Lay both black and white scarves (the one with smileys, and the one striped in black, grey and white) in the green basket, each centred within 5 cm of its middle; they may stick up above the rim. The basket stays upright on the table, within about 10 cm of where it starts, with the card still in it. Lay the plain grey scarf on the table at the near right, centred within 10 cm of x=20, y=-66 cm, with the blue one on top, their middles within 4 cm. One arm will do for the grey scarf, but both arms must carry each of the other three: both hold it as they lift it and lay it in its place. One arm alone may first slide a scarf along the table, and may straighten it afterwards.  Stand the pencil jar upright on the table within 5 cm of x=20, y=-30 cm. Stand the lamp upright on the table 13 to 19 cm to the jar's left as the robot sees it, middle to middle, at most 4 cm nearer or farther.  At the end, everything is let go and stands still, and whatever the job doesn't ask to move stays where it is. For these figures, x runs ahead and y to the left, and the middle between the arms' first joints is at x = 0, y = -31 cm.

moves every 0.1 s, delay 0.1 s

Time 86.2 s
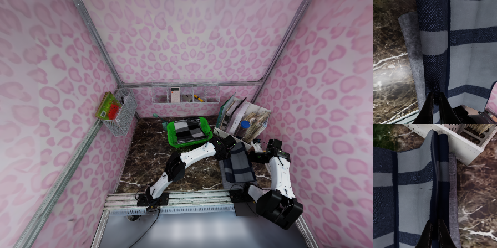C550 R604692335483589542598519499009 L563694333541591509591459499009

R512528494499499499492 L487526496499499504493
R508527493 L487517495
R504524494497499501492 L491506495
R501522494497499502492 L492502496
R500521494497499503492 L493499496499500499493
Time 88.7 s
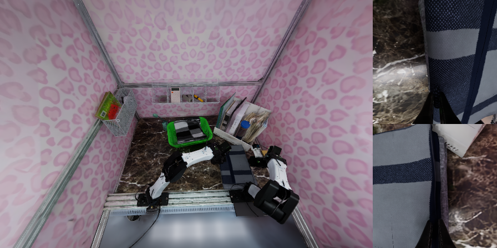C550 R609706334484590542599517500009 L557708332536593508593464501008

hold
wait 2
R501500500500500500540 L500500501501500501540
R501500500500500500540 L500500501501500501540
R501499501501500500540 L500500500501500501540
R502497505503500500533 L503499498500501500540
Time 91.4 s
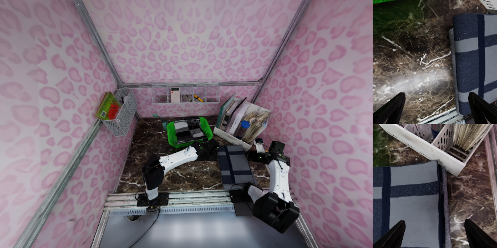C550 R607690339490584553599513498080 L533692334533591526594469488088

R504497509506506495500 L466501512512501502500
R505496510506506495500 L468499513513502502500
R505495511507506495500 L466501514513502502500
R505495512508507495500 L456504513514502503500
R505496509506506495500 L466503511511501503500
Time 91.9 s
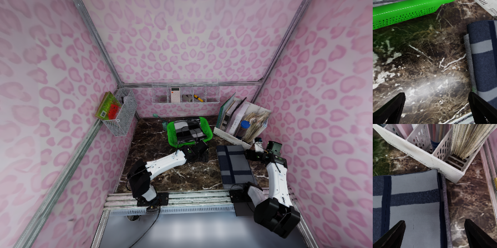C550 R607690342494580560599511495080 L519691335532587537595473481088

R505495510507507495500 L467500512512502502500
R506494511507507494500 L466501512513503503500
R505494512508507494500 L455505512514503504500
R506494511507507495500 L467503510511502503500
R507493511508507495500 L469501510512502503500
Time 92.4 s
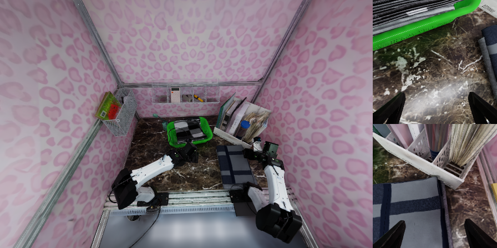C550 R606689345499576565599508493080 L503691338531582548595479476088

R507493512509508495500 L467501511513503503500
R506492513510508494500 L456504511513503504500
R506492511508507495500 L467503509511502503500
R507490512509507495500 L471501509511504503500
R507490513510508494500 L470504509511505503500
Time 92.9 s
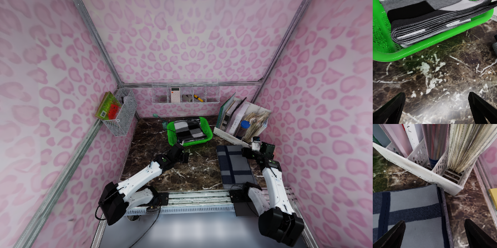C550 R605689348504571571599505489080 L489689340530575559595485472088

R506491514511508494500 L460506510512505503500
R506491512509507495500 L472504507509504502500
R508489514510508495500 L477503510510507501500
R508487515511509495500 L477505513510509500500
R506489517512509494500 L466508516511508500500
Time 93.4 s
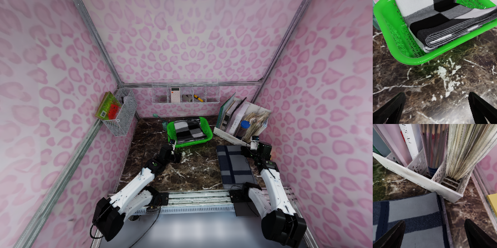C550 R604688351509565576599503486080 L475689343528568568595492469088

R507490513510509495500 L478505511509508500500
R508488515511509495500 L486503514511512499500
R508487517512510495500 L487504519511513498500
R506488519513510495500 L476508525512512497500
R506489515511509496500 L486506519510511498500
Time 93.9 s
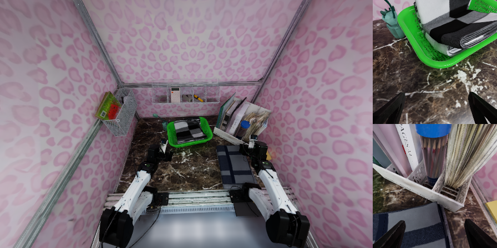C550 R603686356515557581598500482080 L460691350528561574594496467088

R508488515511510496500 L492505521511514497500
R508486517512511495500 L494503525512515496500
R506486520514511495500 L484507531512514495500
R506487515512510496500 L490504523511511496500
R508485515513511496500 L495498525513513495500
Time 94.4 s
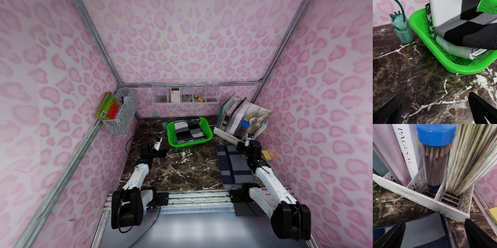C550 R602688361521551583597497477080 L449697359535555576592495461088

R507483516514511496500 L494495531515513495500
R505485519514511496500 L488500538514513494500
R506487514512510497500 L490497530512510496500
R507485514513510497500 L492493530514511496500
R507483515514511497500 L491493531514512495500
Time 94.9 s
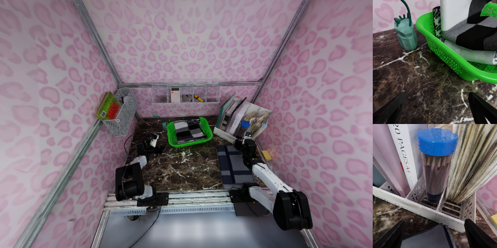C550 R602687366528544586596495471080 L443701370544547576588494453088

R504485517515511497500 L485500537513512494500
R505486513513509498500 L490502526510510495500
R506484512514510498500 L491501524511511495500
R506481513515510497500 L491501526511512495500
R503484516515511497500 L484505533511512494500
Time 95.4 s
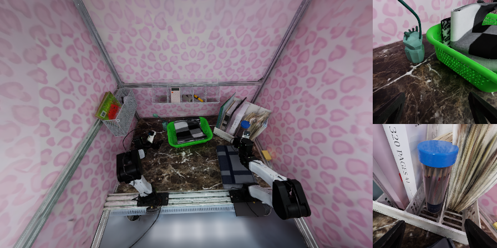C550 R601687372534535587594495465080 L437702383553536577583495445088

R503485512512509498500 L489506522508509495500
R505483511513509498500 L493507521508510495500
R506479512514509498500 L495508524508511495500
R504481515514509498500 L491512534508512494500
R503482511512508498500 L493512522506509495500
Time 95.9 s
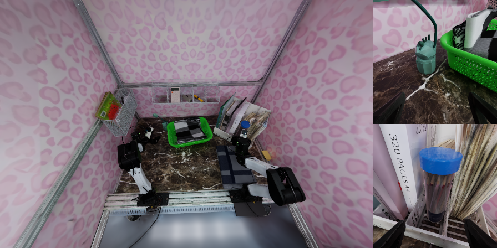C550 R601688377540528587592495460080 L431704396560527575578498438088

R504478510512507499500 L500513519504509495500
R505475509512506499500 L507512517502509495500
R505477510510506499500 L508513522502509495500
R505480509509505499500 L509515519500509494500
R505482507508505499500 L511516511499508494500
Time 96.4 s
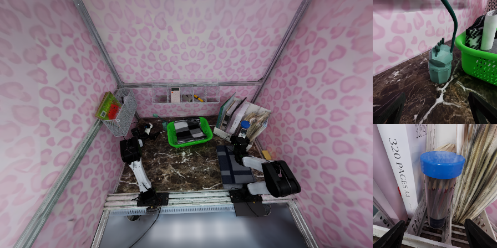C550 R601687379542523588590496457080 L428707408565521573574502433088

R505482506507505499500 L510515507498507495500
R505483505506505499500 L509515504498506495500
R506483505506505500500 L508514504498506496500
R506485504506505500500 L508515503497506495500
R505487504505504500500 L508517502496505495500
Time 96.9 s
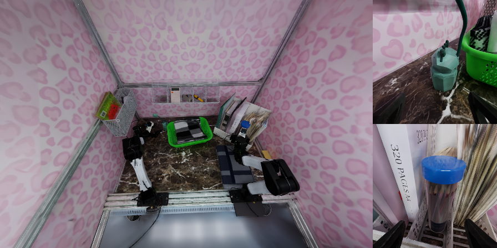C550 R601686380543521588590497457080 L430707414569518570571503430088

R505487504505504499500 L509518501496505495500
R505487504505504500500 L509519501495505495500
R504488503505504500500 L508518499496505496500
R503491502504503500500 L506516497496504496500
R502496500 L505515494495504496500
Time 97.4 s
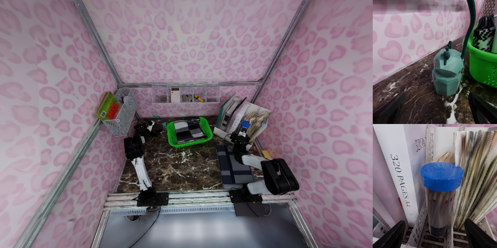C550 R602683382545518587589498455080 L431708417570517569570503428088

L505516494495504496500
L505516494495504496500
L504515494496503496500
L504514494496503496500
L503510496497502497500
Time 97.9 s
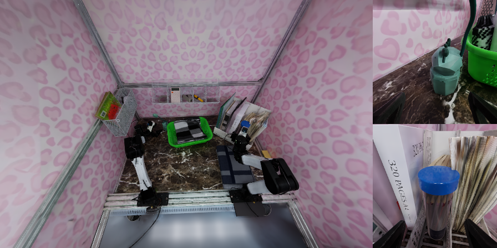C550 R602683382547517587588499453080 L432710416572517567568500427088

L501504497
L500500499
hold
hold
hold
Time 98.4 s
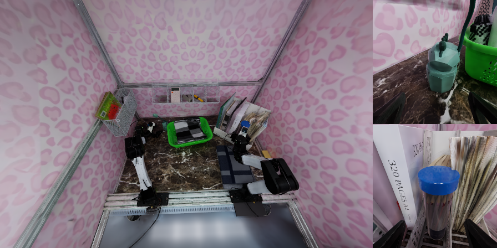C550 R602683382547517587588499453080 L432712416574517565567497426088

hold
hold
hold
R506502505 L510502502500503501500
R512503511 L520504505500506501500
R516503519 L527505511500506500500
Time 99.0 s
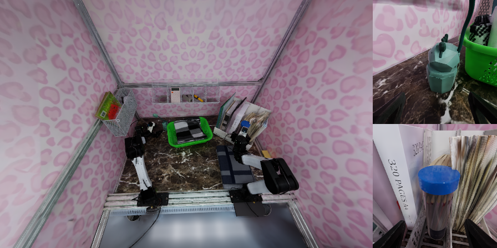C550 R603683382547518587588498453080 L433712416574517565566497425088

R515500523 L529506514500505500500
R510497524 L525506514500503500500
R506496519502497500500 L515503512
R505496516502498499500 L509500513
R505496513 L506499513
